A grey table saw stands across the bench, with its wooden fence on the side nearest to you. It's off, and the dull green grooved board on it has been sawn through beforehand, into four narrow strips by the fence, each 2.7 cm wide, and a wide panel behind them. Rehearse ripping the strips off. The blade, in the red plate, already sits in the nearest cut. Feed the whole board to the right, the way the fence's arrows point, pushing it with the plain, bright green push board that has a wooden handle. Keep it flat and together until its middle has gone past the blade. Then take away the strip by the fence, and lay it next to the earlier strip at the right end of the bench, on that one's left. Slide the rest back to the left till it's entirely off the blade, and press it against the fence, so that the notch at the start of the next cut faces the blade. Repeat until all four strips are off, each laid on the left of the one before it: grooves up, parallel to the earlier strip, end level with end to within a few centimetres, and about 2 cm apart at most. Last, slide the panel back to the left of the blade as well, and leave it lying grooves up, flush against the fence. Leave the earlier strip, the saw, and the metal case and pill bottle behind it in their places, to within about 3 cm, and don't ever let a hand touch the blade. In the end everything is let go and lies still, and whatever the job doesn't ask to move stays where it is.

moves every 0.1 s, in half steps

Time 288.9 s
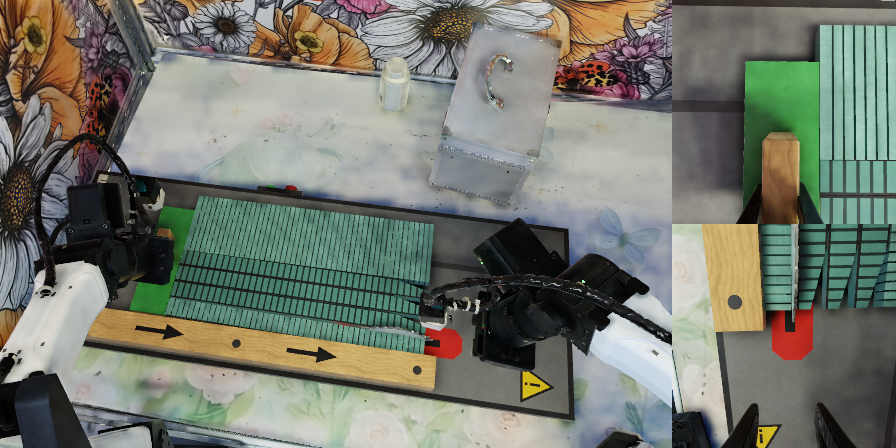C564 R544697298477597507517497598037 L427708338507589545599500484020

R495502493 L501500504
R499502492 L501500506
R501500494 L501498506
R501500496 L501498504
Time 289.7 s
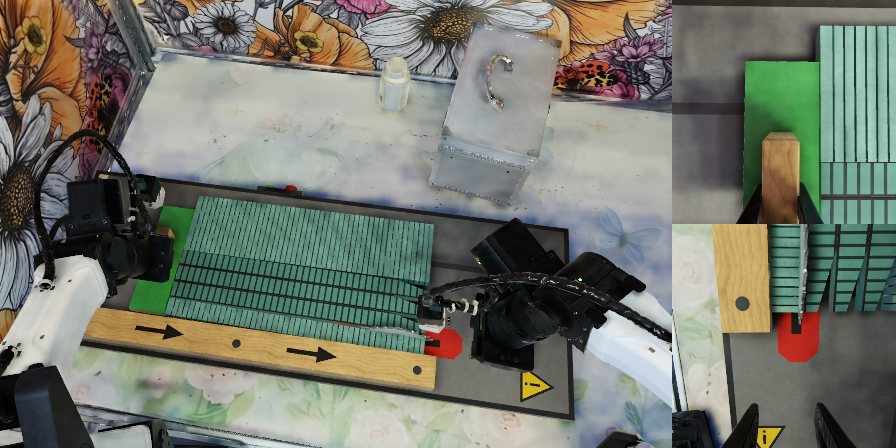C564 R544697297477597504516500599037 L427708338508590544599499484020

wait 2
L524500488496506489490
L546500475493512481490
L561500469489516474490
L574500462488518470490
L588502456487522464490
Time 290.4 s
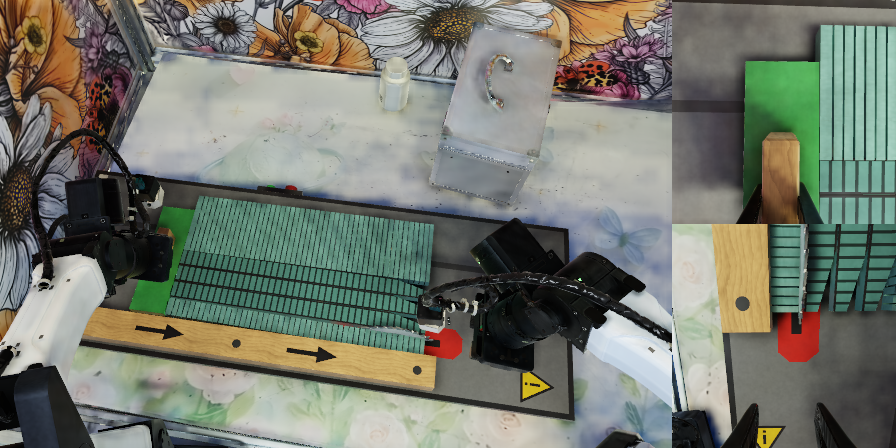C564 R544697297477597504516500599037 L427708338509590543599498485020

L601504449486526458490
L612502447486528454490
L624500443485530452490
L629498446488528453490
L634494452490528457490
L637494451490528457490
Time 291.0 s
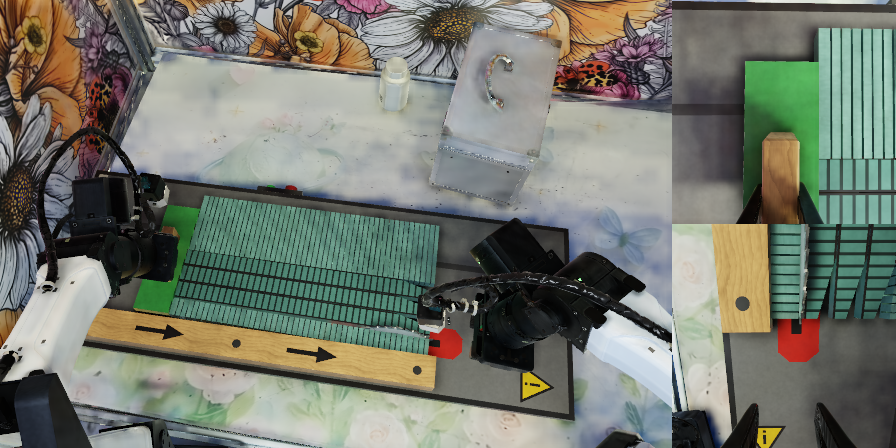C564 R544697297477597504516500599037 L430707338509589544599499483020

L636498451490526457490
L635502449490526455490
L637504447488524453490
L645502447487524450490
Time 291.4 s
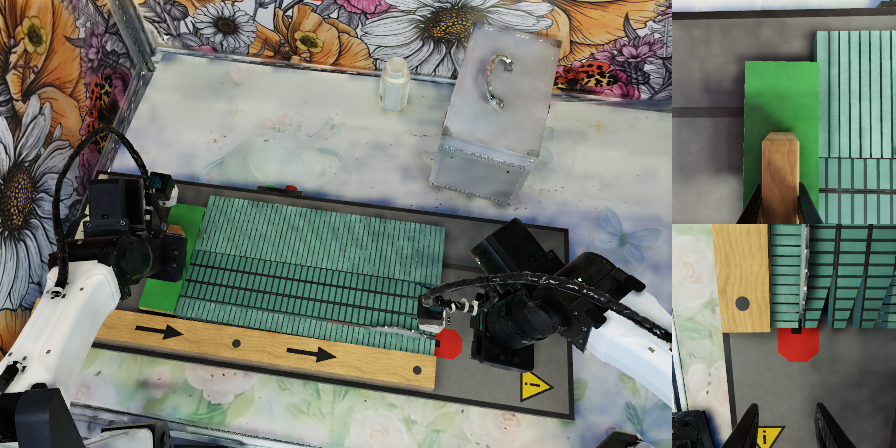C564 R544697297477597504516500599037 L432706338504589545598504483020

L643504448486526448490
L641506448486526444490
L639506449485526440490
L639506449485526438490
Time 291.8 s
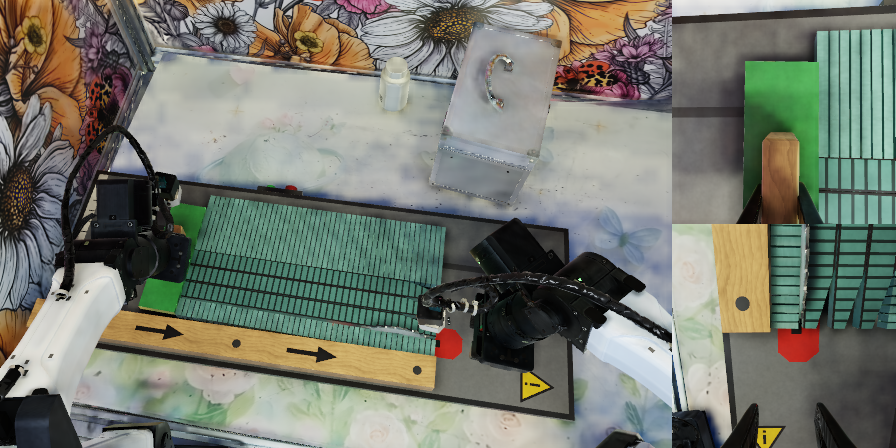C564 R544697297477597504516500599037 L433706338501589546598508483020

L639506449485526438490
L639506449485526438490
L639506449485526438490
L639506449485526438490
L639506449485526438490
L639506449485526438490
L639506449485526438490
L639506449485526438490
L639506449485526438490
L500500500500500500490
hold
L508500499
L510500498
L510500498
L504508501498502490490
L501514504498500486490
L499516504497500484490
L497512505498500486490
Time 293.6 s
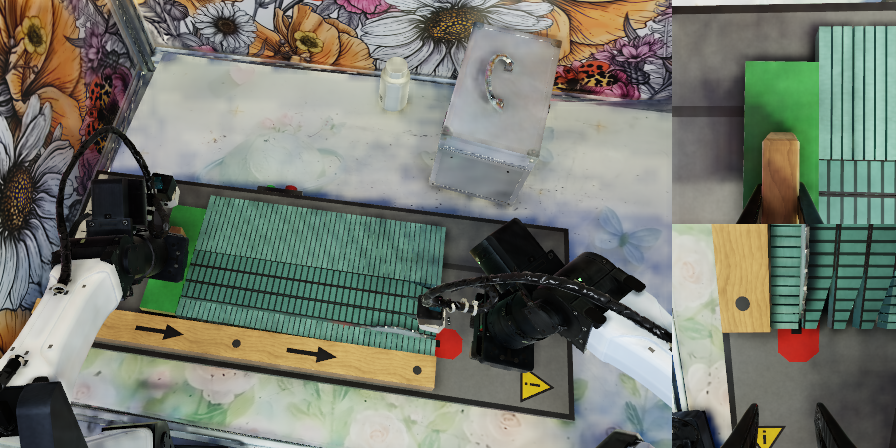C564 R544697297477597504516500599037 L432707338506590544599502483020

L499504504500500490490
L499500504
L501498504
L501496504
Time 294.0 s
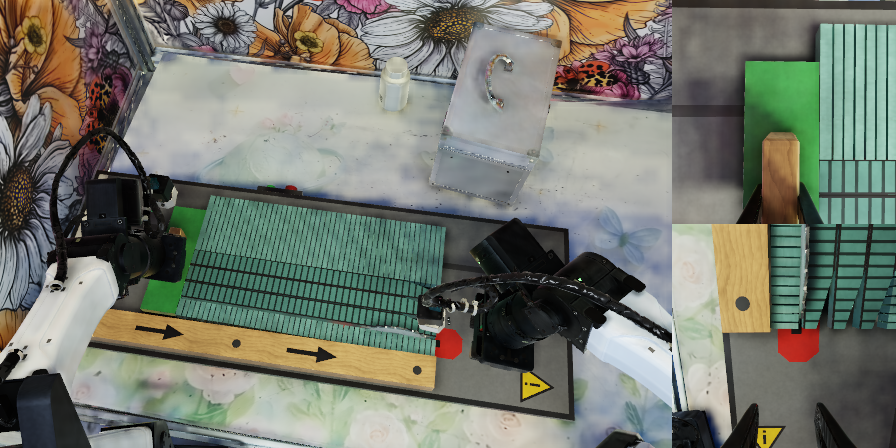C564 R544697297477597504516500599037 L432708338508590543599499483020

L501498504
L501498504
L518500489499502494490
L538502475494506487490
L549502465491508481490
L559502457489510475490
L574502448487514472490
L587504442484516466490
L598510436481520461490
L607514430478522457490
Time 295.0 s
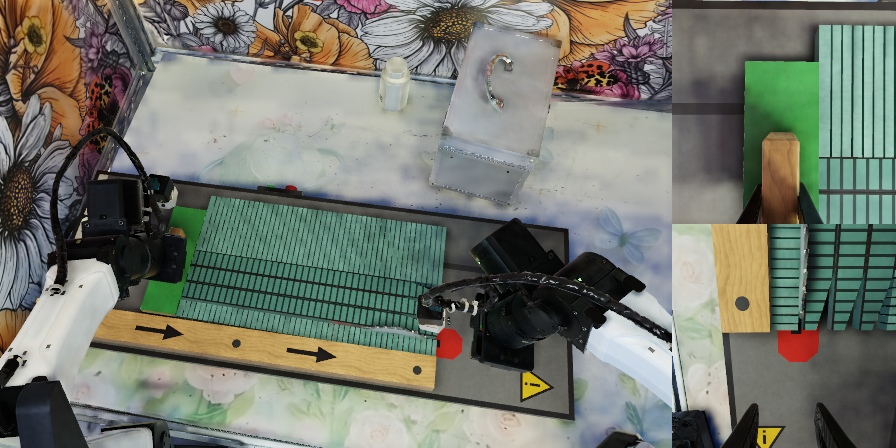C564 R544697297477597504516500599037 L432707337508590543599500484020

L612512431480522457490
L614512435482522458490
L615512439483522460490
L613512441483522462490
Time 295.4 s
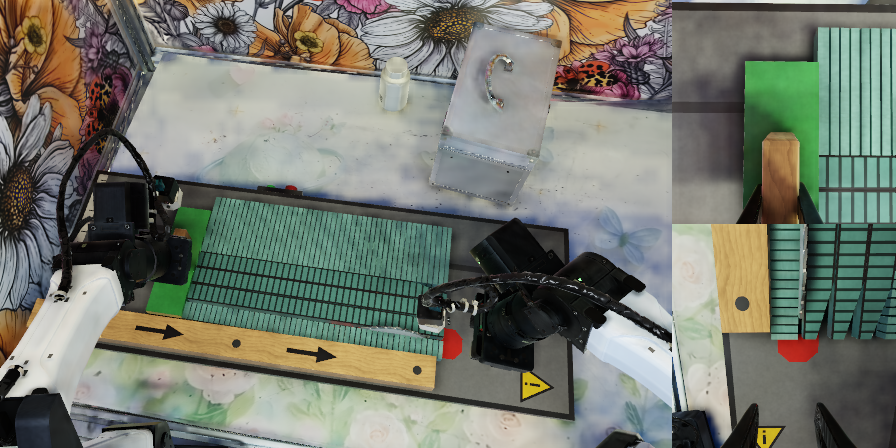C564 R544697297477597504516500599037 L435706336507589544599500484020

L613514441483522462490
L616514443483524460490
L618514444482524458490
L620514444482524458490
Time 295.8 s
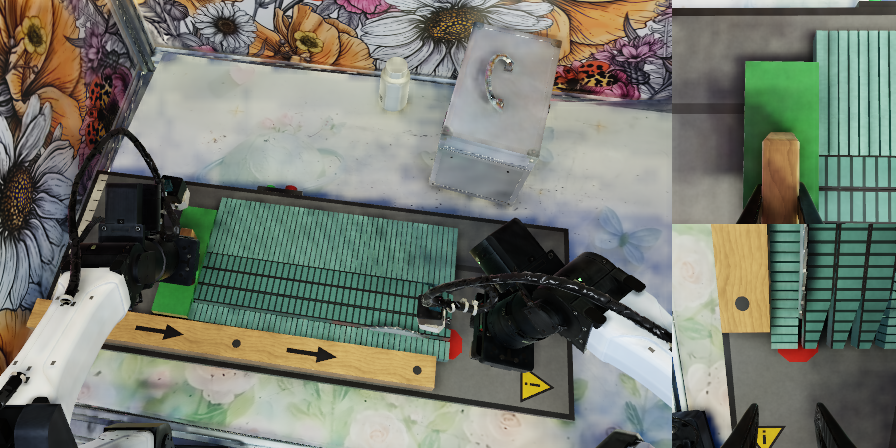C564 R544697297477597504516500599037 L437706336506589545599502484020

L622514445484524458490
L624514445484524458490
L625514447484526456490
L625514449484526456490
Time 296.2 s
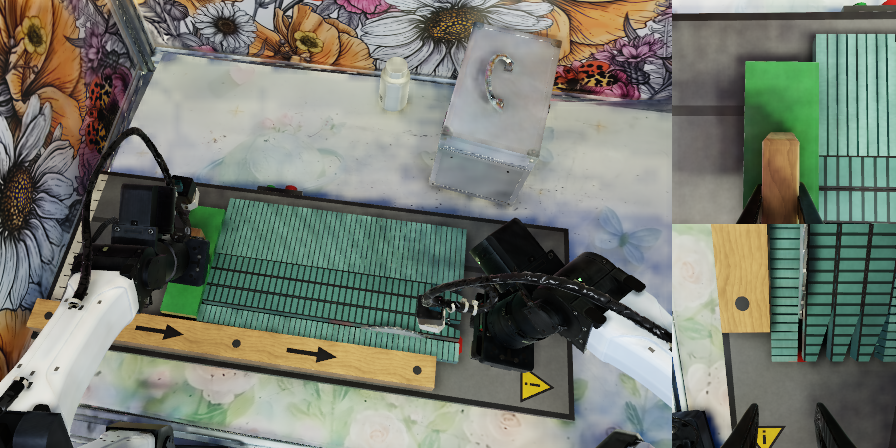C564 R544697297477597504516500599037 L441705336506589546599502484020

L625512449484526456490
L625510451486526456490
L628508453486526456490
L628508453486526456490
